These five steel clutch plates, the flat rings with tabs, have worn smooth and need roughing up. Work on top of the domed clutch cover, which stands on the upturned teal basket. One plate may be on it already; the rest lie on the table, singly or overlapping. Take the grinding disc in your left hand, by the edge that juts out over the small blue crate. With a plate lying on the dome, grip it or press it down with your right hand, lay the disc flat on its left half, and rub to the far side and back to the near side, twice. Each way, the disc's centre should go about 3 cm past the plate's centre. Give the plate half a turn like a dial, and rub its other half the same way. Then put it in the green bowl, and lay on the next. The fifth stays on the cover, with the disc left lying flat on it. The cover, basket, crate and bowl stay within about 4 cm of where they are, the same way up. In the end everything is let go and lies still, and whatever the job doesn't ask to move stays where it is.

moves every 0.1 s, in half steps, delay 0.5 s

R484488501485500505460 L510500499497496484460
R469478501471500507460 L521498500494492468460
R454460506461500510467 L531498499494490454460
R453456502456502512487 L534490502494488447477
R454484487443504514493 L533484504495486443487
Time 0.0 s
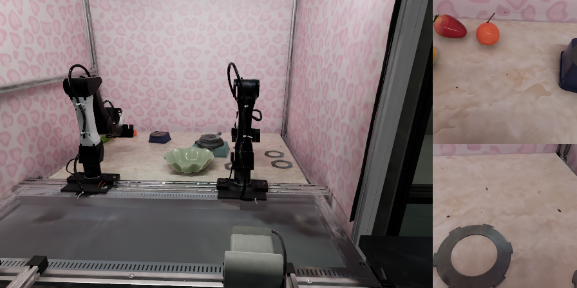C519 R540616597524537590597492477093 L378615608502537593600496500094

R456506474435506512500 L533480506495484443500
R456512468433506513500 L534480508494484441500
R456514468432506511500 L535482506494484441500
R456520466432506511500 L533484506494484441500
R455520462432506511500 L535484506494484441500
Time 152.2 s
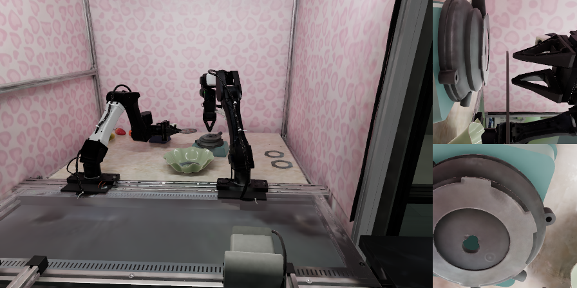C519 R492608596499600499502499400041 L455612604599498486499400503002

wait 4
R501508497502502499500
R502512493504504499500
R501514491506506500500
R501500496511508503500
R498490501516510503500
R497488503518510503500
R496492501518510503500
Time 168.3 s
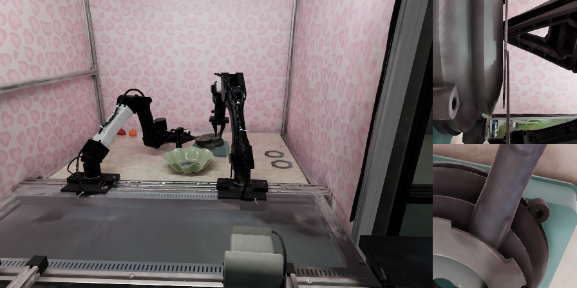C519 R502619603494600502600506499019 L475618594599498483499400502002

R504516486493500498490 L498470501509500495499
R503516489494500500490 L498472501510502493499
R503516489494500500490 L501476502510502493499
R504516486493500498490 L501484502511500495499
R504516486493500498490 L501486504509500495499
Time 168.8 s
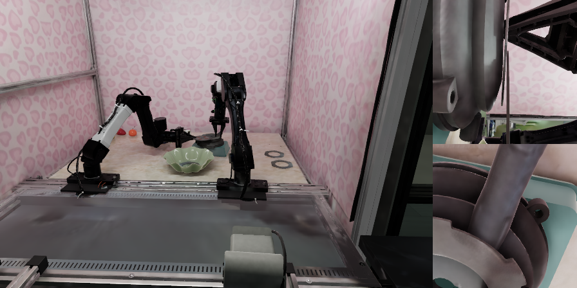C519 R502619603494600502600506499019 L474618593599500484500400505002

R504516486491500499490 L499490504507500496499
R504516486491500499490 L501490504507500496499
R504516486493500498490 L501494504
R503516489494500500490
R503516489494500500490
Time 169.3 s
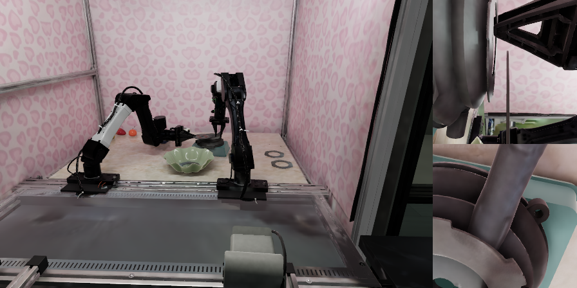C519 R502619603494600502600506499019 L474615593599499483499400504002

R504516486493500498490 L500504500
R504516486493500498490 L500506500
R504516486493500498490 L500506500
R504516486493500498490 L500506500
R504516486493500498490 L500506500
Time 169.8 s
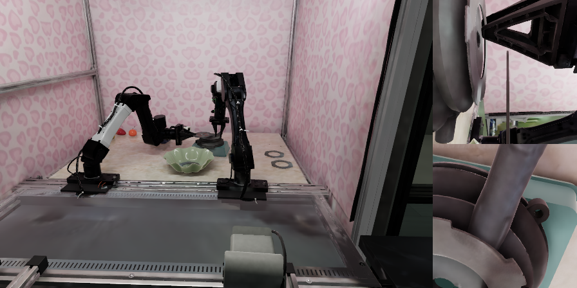C519 R502619603494600502600506499019 L474613593598497482497400500002

R504516486493500498490 L498506501
R504516486491500499490 L498506501
R504516486493500498490 L475496514497500503499
R504516486493500498490 L450488528495500504499
R503516489494500500490 L451486526495500504499
R504502486493500498490 L439484538495494504499
R504486486491500499490 L437484539496492501499
R505482488493500498490 L444488530494494502499
R499458484 L436494537494492502499
R494434481 L432496538496492501499
R491428486 L441496533496492501499
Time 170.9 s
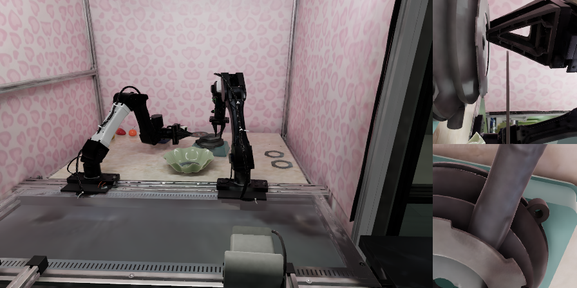C519 R502619603494600502600506499019 L469613597599498483498400501002

R480434464507500502490 L462496520
R471442442511502503490 L485496505
R467444427513502502490 L497496497
R459444431522502504490 L498496494
R458456440526504504490 L499496496
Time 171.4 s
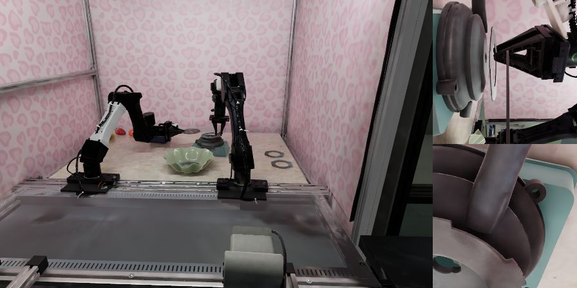C519 R502615600495600497600505499019 L457612605599498490498400502002

R461470441525506505490 L499496496
R459478444525506505490 L499496496
R458478446526508504490 L499496496
R458478446527508506490 L499496496
R458478446527508506490 L499496498
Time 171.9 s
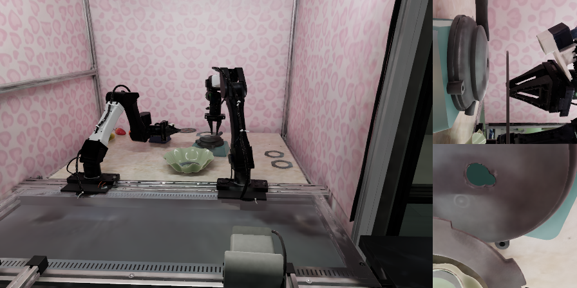C519 R496610586496600496600504502019 L453612608600498492498400502002

R459480448526510509490
R459484448525510507490
R463498455523510507490
R466508467521510508490
R472514477519512509490
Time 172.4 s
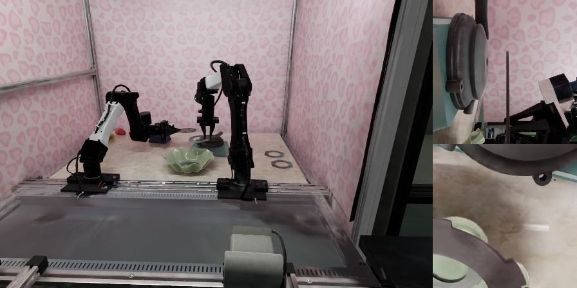C519 R489611569497600503600502504019 L453612607600498492498400503002

R476508489519512509490
R477504501518510511490
R482500510518508511490
R485500513516508510490
R485498513514506510490
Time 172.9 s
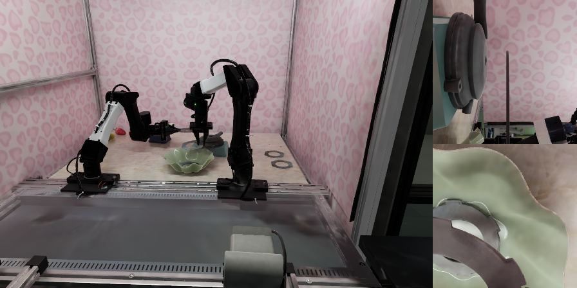C519 R482614554498600509600501505019 L453611607600498492498400503002

R485496513514506510490
R485496513513504508490
R487498511513504508490
R487496511511504509490
R489492512511504509490
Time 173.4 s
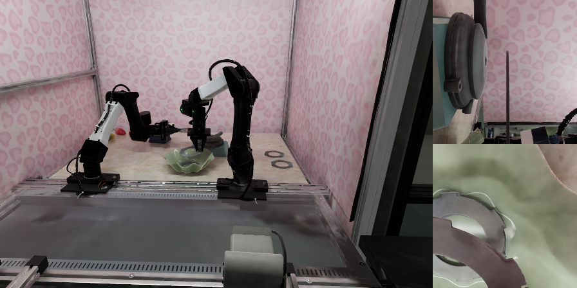C519 R481620550499599512600501503019 L453611607600498492498400503002

R488486514511504509490
R488482516511504509490
R488482514511504507490
R490482514511502507490
R490482514511502507490
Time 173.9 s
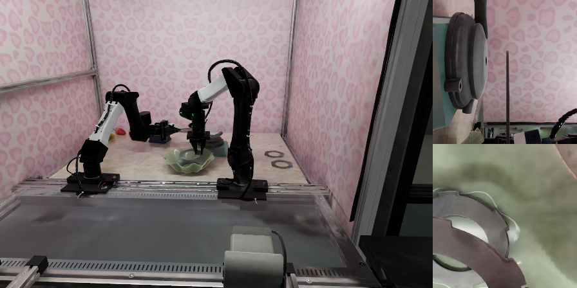C519 R480623550498599512600501502019 L453612607600498492498400503002

R492484513511502507490
R495486510508502506490
R497494505
R499500503
hold
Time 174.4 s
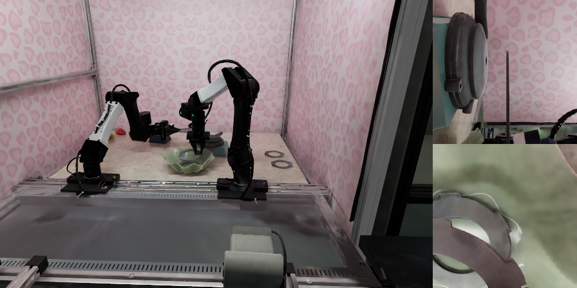C519 R479623550497599514600502502019 L453612607600498492498400503002

hold
hold
R501530497
R501558497
R499566498
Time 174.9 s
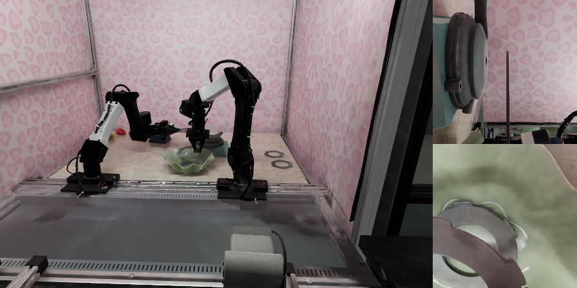C519 R478621552494598518600506501019 L453612607600498492498400503002

R495560504
R488540510
R488526510
R492516507
R495514504
R498512501497500499514
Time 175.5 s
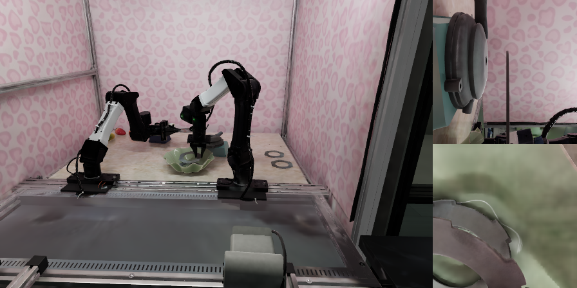C519 R480628550496598517600504501019 L453612607600498492498400503002

R502512499497500497513
R501512497497500497510
R503512497494500495500
R503510497
R501506497
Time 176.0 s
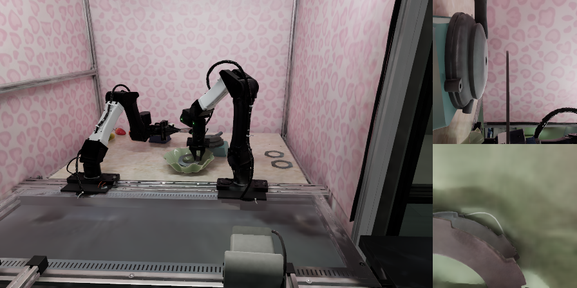C519 R478631552493598519600506501020 L453612607600498492498400503002

R503466501497498499500
R505430503496496499500
R516390510493492498500
R527364513491488499500
R557392514489488497500
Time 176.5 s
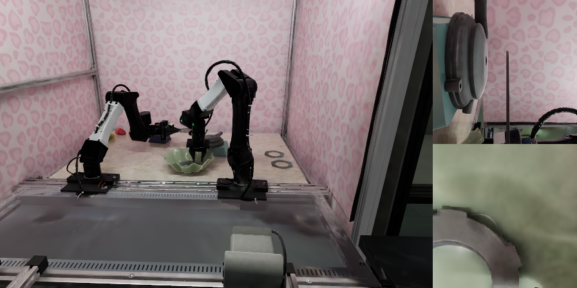C519 R478633551495598518600505501031 L453612607600498492498400503002

R580432508484486495500
R593468502481484493500
R588482508482480495510
R579480517487478500510
R574482527492478502506
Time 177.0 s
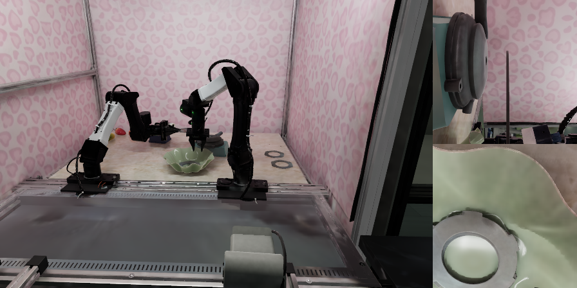C519 R479618556495598517600505502031 L453612607600498492498400503002

R547484517494480502500
R545490517492480502500
R553494521492480502500
R570496530490484501500
R577494532492484500500
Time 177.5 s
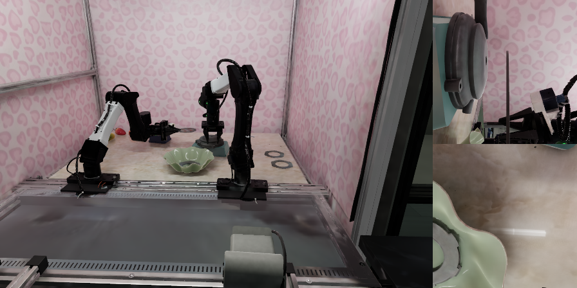C519 R497613561499600509600501504040 L453612607600498492498400503002

R573494534492480500500
R573494532492480500500
R548494519492482502500
R548494519492482502500
R557494520492480502500
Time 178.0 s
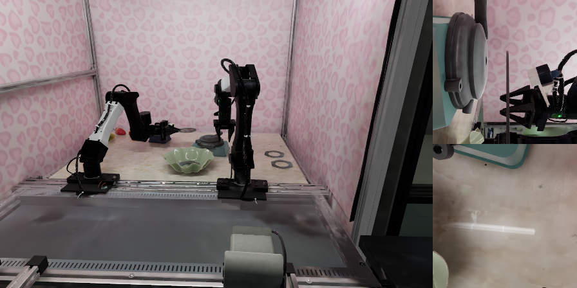C519 R511613567499600505600500508041 L453612607600498492498400503002

R570494530492480502500
R579496532495476504500
R577496530495468504500
R576496529495462504500
R574496529495460504500
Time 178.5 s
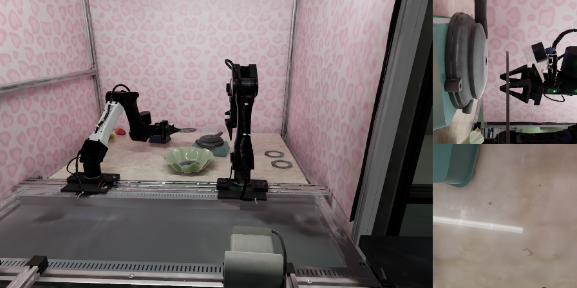C519 R524613573500600502599499513041 L453612607600498492498400503002

R576496529495460504500
R575496527495458504500
R575496527497458503500
R575498527495458504500
R575500525495460504500
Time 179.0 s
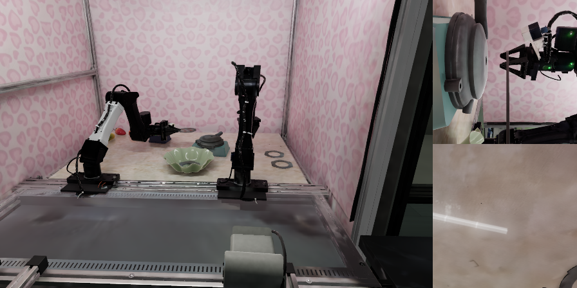C519 R541614582501600501597499524041 L453612607600498492498400503002

R548498512495468506500
R549500508494468506500
R554498510494468506500
R569498525494466506500
R547502510494474506500
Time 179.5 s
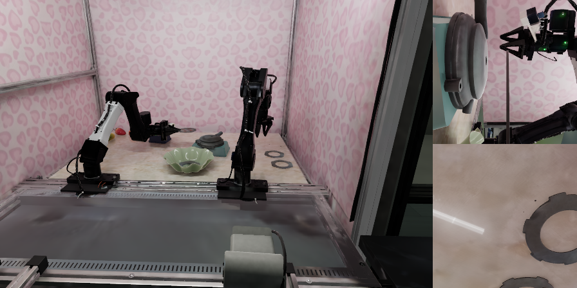C519 R558614591501600501591498542041 L453612607600498492498400503002

R542518501492474507500
R539530498490472507500
R547536510494470506500
R533532506494476506500
R518534492494484506500
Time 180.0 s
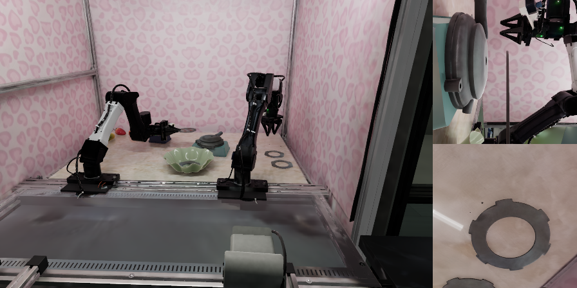C519 R572614598502600502583497556041 L453612607600498492498400503002

R507532489495490506500
R504534492497494505500
R501538491495494506500
R500536494495496506500
R502534493495496506500
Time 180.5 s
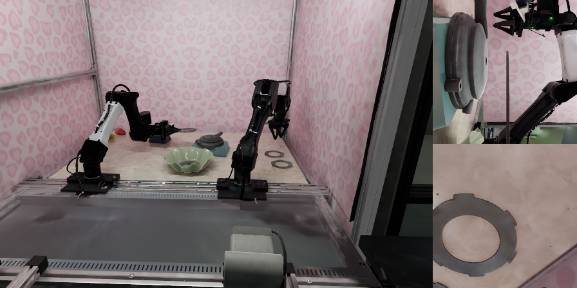C519 R581621601501600500575499566041 L453612607600498492498400503002

R501534491495496506500
R501534489495496506500
R501532489495498506500
R503530489495498506500
R501526489495498506500
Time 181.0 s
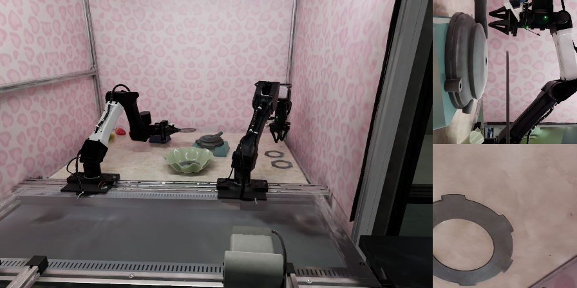C519 R582625602501600500574499567041 L453612607600498492498400503002

R500520487495498506500
R498516486494498506500
R497514484494498506500
R497514484494498508500
R497512484494498506500
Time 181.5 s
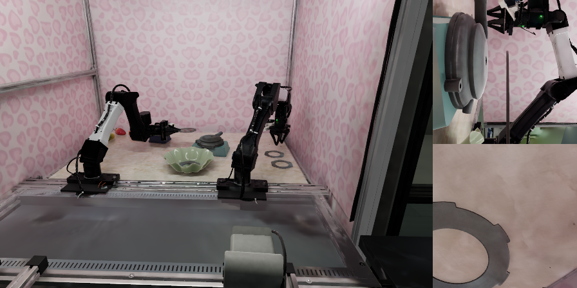C519 R583629602501600501574498568041 L453612607600498492498400503002

R495512485495498506500
R494508487495498506500
R491504492497498505500
R496498499
R496498501
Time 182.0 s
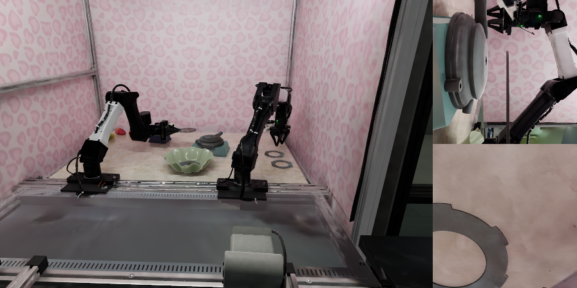C519 R583630602501600501573499568041 L453612607600498492498400503002

hold
hold
hold
hold
hold
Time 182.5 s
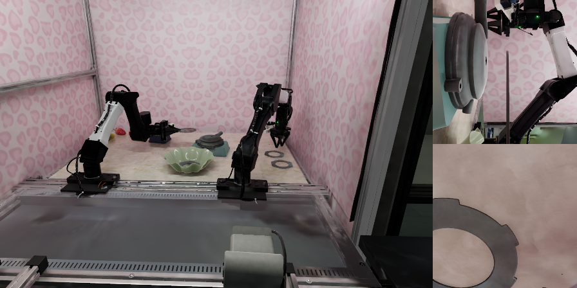C519 R583631600499600498573502569041 L453612607600498492498400503002

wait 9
R501504502500498500500
R503510501502494499500
R503516501502492499500
R501522504502488499500
R501528502500488500500
R500528500500488500500
R497530499498492501500
R497532497498494501500
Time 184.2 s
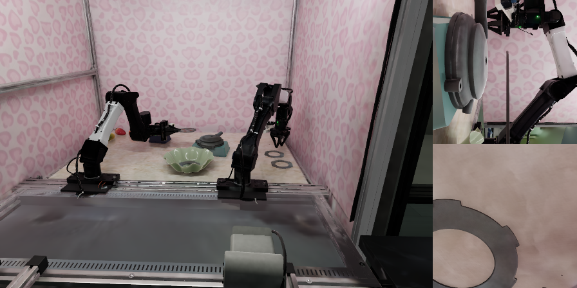C519 R583631601499600499572502569041 L453612607600498492498400503002

R497534499
R497534497
R497534497
R497534499
R497534499
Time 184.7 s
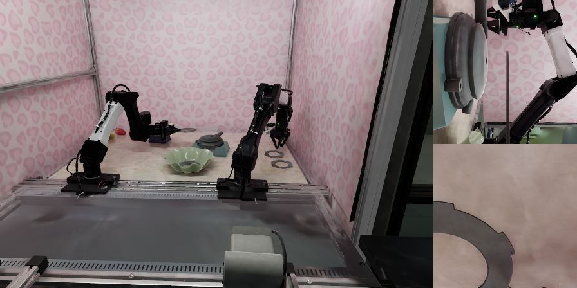C519 R583634601499600500569501573041 L453612607600498492498400503002

R497534499
R497534497
R497534497
R497534497
R500500500500500500500
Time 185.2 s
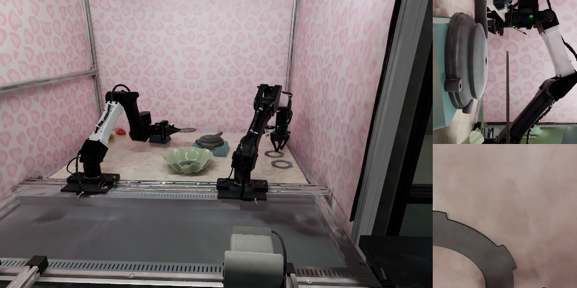C519 R583637601499600500568501573041 L453612607600498492498400503002

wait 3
R501504502
R501508502
R501506502500500500469
R501506502500500500469
R500506500500500500482
R499506498500500500491
R499508498500500500491
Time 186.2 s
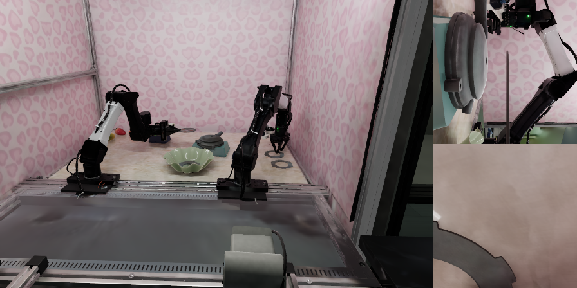C519 R583639601499600500568501573041 L453612607600498492498400503002

R499508498500500500491
R496474493500506500490
R491440486498512501490
R490402480500528500490
R489364478502542499490
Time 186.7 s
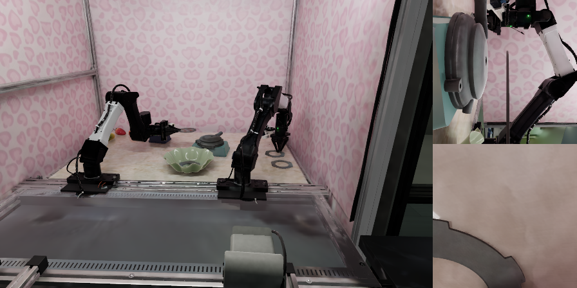C519 R583639602500600500568500573019 L453612607600498492498400503002

R490342480505552496490
R490332480506556494490
R490368480505542496490
R489412478501528497490
R490448480499516498490
R493458483499510498490
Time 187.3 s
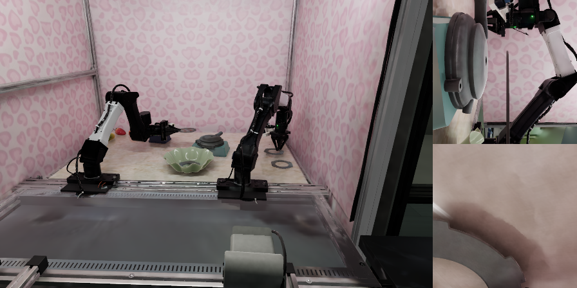C519 R582634600498600497576504565019 L453612607600498492498400503002

R495458491503506497490
R498458492503504497490
R499460496505502496490
R502462499506502494490
R503474503505500496490
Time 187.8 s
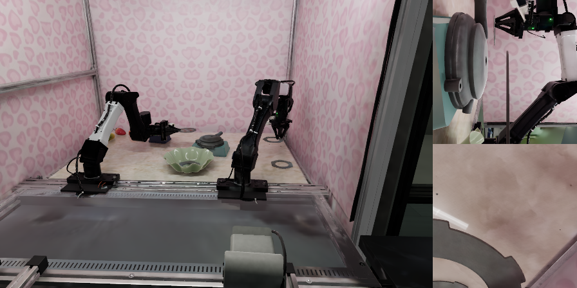C519 R581620599498600498587502549019 L453612607600498492498400503002

R503490503
R503504501
R500512500
R500514500
R500512500
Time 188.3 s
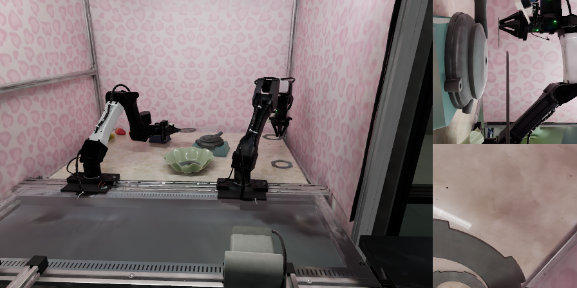C519 R581615597499600499588501547019 L453612607600498492498400503002

R500512500
R500512500
R500512500
R500512500
R500512500
R500512500
R500512500
R500510500
R500506500
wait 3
R473488502501506497490
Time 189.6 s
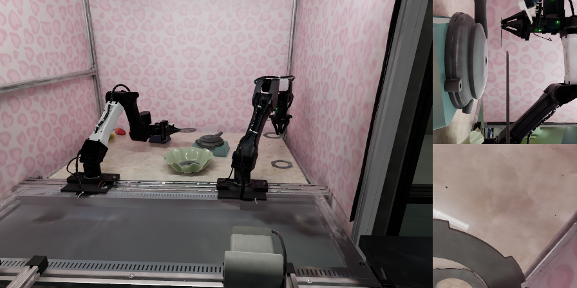C519 R581614598500600500588500547019 L453612607600498492498400503002

R447474504501514497490
R432462503501520497490
R413446510507522496490
R408438508511524495490
R409442503511526495490
R435452506511524495490
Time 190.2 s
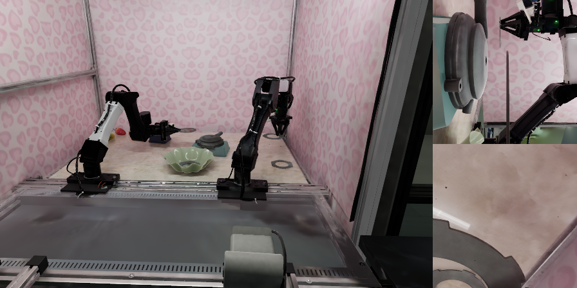C519 R580616597499600498589502546019 L453612607600498492498400503002

R435462508511526495490
R431468507509528495490
R416468507509528495490
R430464509511522496490
R430464509513524496490
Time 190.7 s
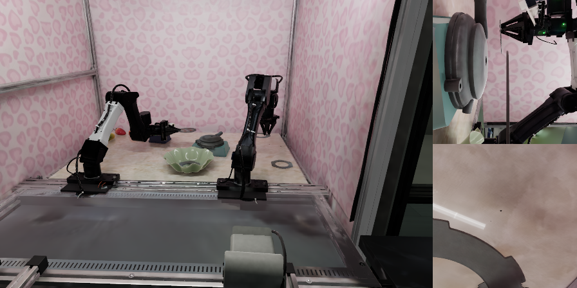C519 R563614598499600495592503539019 L453612607600498492498400503002

R431464507513528496490
R418466507511530496490
R432464509511524496490
R429466508511524496490
R428466506511528496490
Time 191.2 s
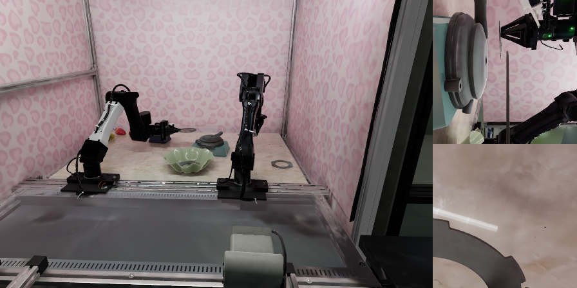C519 R548614599500600494596502529019 L453612607600498492498400503002

R418468507512530498490
R430466505512524498490
R428468506512524498490
R429468508510526499490
R417468509511528501490
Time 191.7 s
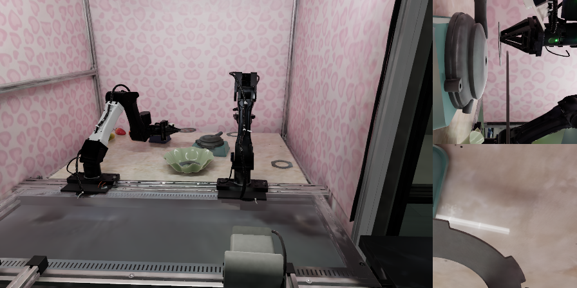C519 R534614600501600495598500519019 L453612607600498492498400503002

R432468509511524501490
R432484509508526500490
R431500507504528501490
R438502509504526501490
R448522508504520501490
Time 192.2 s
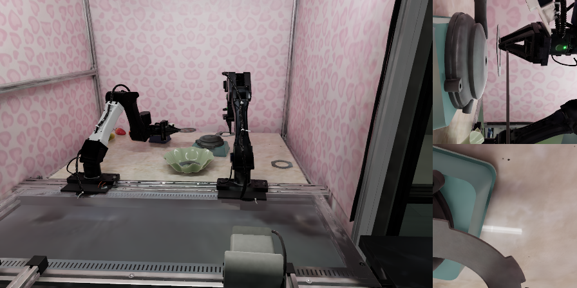C519 R519614601503600496600498508019 L453612607600498492498400503002

R465536509504516501490
R486536509505514503490
R494534508504510507490
R495524504506508505490 L527500485500502500499
R493524498504506501490 L552500471500506500499
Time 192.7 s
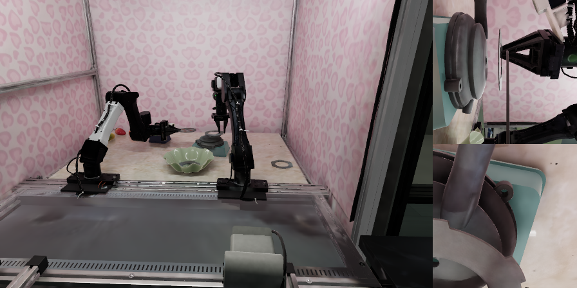C519 R506614601503600497600497498019 L453612607600498492498400503002

R494526494 L559500467500506500499
R496524495 L568500464500504500499
R496522495 L568502468500502500499
R496522493 L567502473
R496522493 L549500483
